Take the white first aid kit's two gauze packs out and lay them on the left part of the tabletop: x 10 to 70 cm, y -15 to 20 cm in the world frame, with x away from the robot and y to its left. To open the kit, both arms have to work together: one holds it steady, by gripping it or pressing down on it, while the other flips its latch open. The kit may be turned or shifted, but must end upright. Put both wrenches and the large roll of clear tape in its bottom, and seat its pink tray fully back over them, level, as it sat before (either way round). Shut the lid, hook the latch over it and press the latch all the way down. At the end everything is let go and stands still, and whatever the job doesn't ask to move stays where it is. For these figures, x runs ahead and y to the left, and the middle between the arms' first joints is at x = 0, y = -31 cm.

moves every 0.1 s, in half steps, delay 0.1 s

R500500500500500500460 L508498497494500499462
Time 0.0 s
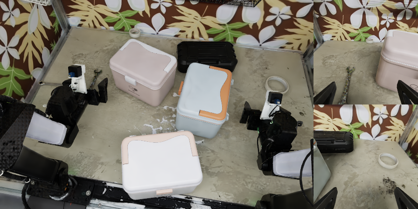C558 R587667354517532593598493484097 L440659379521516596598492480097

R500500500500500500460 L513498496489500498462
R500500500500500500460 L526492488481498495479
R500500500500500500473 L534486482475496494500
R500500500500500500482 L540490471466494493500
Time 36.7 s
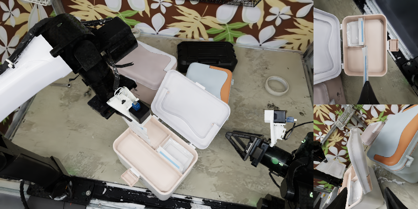C558 R547642315425522563555573540063 L483625318538590478433510427001

hold
hold
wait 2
L485502519508492497500
L468504538515484491500
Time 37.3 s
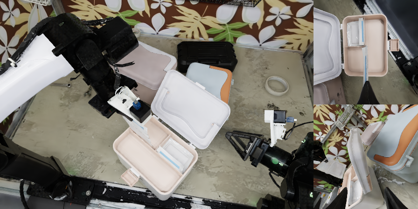C558 R547642315425522563555573540063 L483626319538590478433510426001

L443510562526472486500
L427514575536466482500
L426524579540466483500
L435534582540468487500
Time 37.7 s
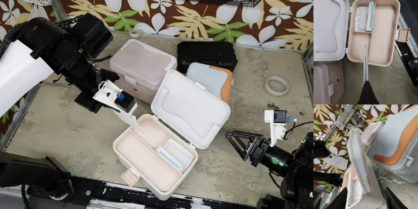C558 R547642315425522563555573540063 L471628329547588496450523416001

L434558588537470494500
L428578593538468496500
L418602591538466498500
L413614587538466500500
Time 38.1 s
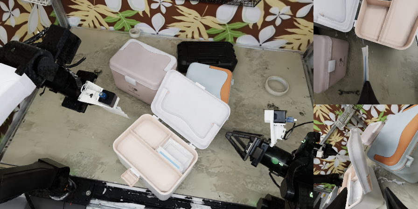C558 R547642315425522563555573540063 L457641339548586516469534411001

L422608568537472502500
L432598554537478502500
L453576522531488503500
L465558498525494502500
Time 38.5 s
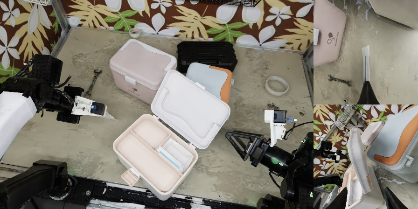C558 R547642315425522563555574540063 L444660344543585531483541410001

L479544469514500502500
L483546448507502503500
L487556431488502504500
L487566421473504507500
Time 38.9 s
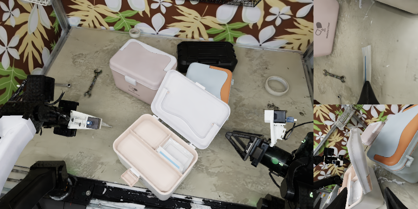C558 R547642315425522563555574540063 L441667337542583536483546413001

L487572423457502507500
L487578421445502511500
L487568433451500510500
L485554446462500512500
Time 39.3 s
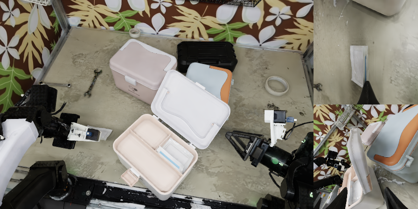C558 R547642315425522563555574540063 L440676328541590516482525405001

L488536463478500512500
L490522475488500510500
L491516481493500509500
L491516481493500507500
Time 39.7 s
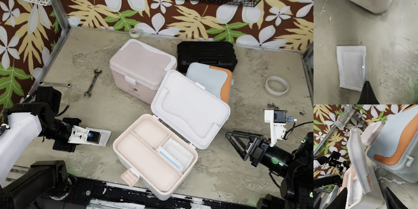C558 R547642315425522563555574540063 L439679326540591509482517403001

L491516481493500507500
L491516481493500507500
L493512485495500505500
L496506490
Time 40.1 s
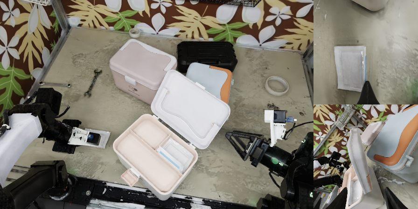C558 R547642315425522563555574540063 L438681324538592507482514403001

L497502496
hold
hold
hold
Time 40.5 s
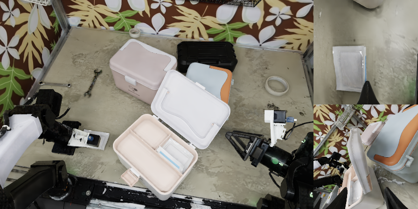C558 R547642315425522563555574540063 L438681323537593506481514403001

hold
L500500502500500500540
L500500500500500500540
L500500500500500500531
L500500500500500500507
